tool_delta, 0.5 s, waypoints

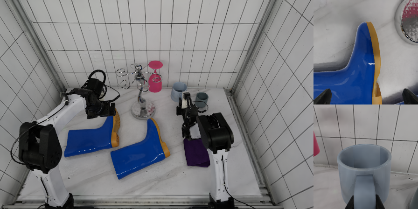R 149 775 704, -13 6 99, 99 -3 13, 20. L -261 738 568, 11 93 35, 99 -13 4, 92. Camera 886, 0 76 65, 100 0 0

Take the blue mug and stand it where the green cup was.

R467526538498494502480 L502498536497500513501
